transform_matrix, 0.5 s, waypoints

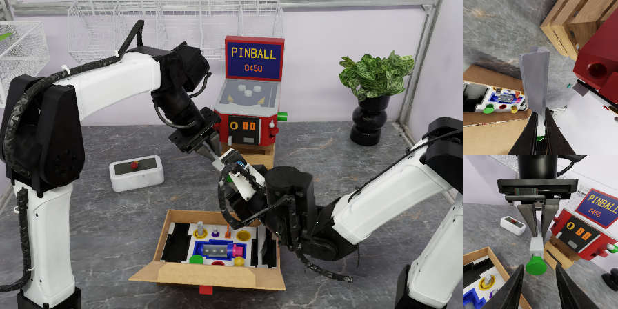R 260 -11 176, 88 46 -12, 46 -78 42, 48. L 324 32 185, 7 -46 -89, 47 -77 44, 8. Camera -357 22 678, 81 -3 -58, -4 -100 0
right matrix: -0.100 0.460 0.882 0.260 0.421 -0.784 0.457 -0.011 0.902 0.417 -0.115 0.176; gripper: 0.048
left matrix: 0.881 0.468 0.074 0.324 0.446 -0.769 -0.458 0.032 -0.158 0.436 -0.886 0.185; gripper: 0.008

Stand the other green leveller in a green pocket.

right matrix: -0.102 0.462 0.881 0.260 0.427 -0.780 0.458 -0.011 0.899 0.423 -0.118 0.176; gripper: 0.018
left matrix: 0.882 0.465 0.070 0.324 0.442 -0.768 -0.463 0.032 -0.162 0.440 -0.883 0.185; gripper: 0.000
